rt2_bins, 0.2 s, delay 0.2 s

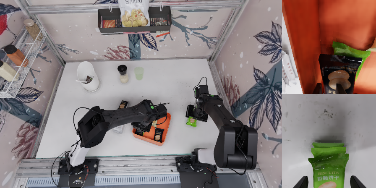R 241 -330 55, 12 -5 -99, -31 -95 1, 59. L 190 -9 47, 8 25 -97, -35 -90 -26, 20. Camera -91 -34 866, 52 1 -85, -2 -100 -2

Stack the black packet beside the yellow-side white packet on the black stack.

0 123 128 146 128 133 128 86 128 128 128 128 128 128 197
